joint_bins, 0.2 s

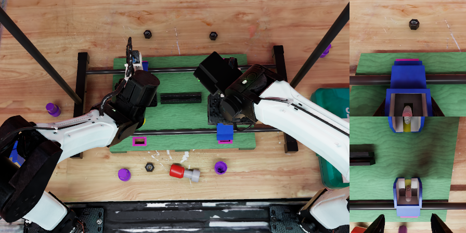R joints 43 93 71 -60 6 43, 246 -104 103, 17 1 -99, -1 -100 -1, 57. L joints -38 100 43 11 -29 -25, 367 120 47, 77 0 -64, 0 -100 0, 42. Camera -7 3 846, 32 3 -95, -1 -100 -3

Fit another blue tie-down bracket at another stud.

128 128 128 128 128 128 155 128 128 129 126 128 128 155
